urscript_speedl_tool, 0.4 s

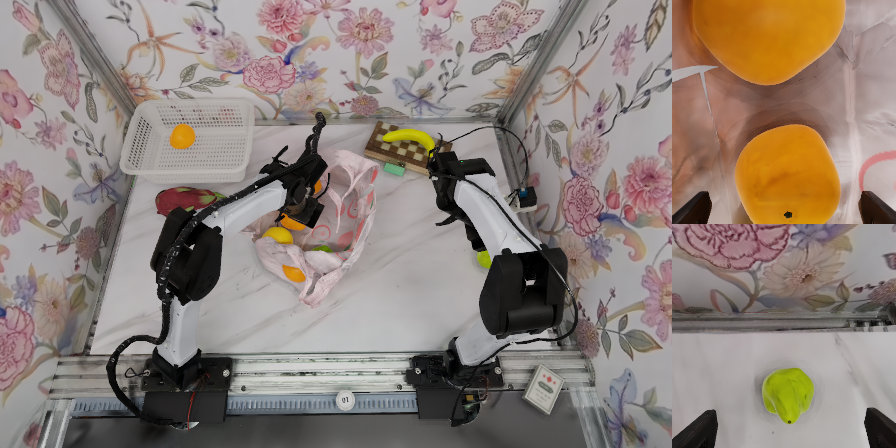R 356 751 377, 75 66 0, 1 -1 -100, 89. L -115 863 484, -8 95 31, 90 20 -38, 92. Camera 931, -1 89 46, 100 1 0

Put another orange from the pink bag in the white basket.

speedl(in_tool([0.000, 0.000, 0.000, 0.00, 0.00, 0.00]), a=5) # right
rq_move(13) # right
speedl(in_tool([0.001, 0.000, 0.030, 0.00, 0.00, 0.00]), a=5) # left
rq_move(7) # left
